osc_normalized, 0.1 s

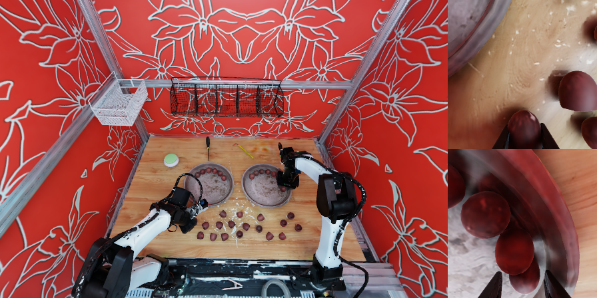R 388 -252 25, -1 -1 -100, -25 -97 1, 38. L 206 200 24, 19 -28 -94, -82 -58 1, 29. Camera -92 60 861, 66 0 -75, 1 -100 1

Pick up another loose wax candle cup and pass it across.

[-0.006, 0.000, 0.052, 0.008, -0.031, 0.000, 0.20, -0.001, 0.002, 0.069, -0.031, -0.088, 0.000, 0.52]
